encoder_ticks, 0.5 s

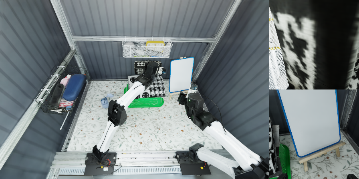R joints 24 54 48 -13 37 11, 324 -269 290, 93 -24 -28, -25 -97 1, 65. L joints -40 132 138 -18 -37 84, 558 -30 345, 98 -5 -18, -18 3 -98, 45. Camera -131 90 864, 65 -1 -76, -1 -100 1
2316,2663,2589,1905,2474,2171,65,1588,3554,3623,1841,1631,3005,45

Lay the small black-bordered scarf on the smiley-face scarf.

2316,2663,2589,1905,2474,2171,64,1612,3614,3675,1851,1686,3018,39
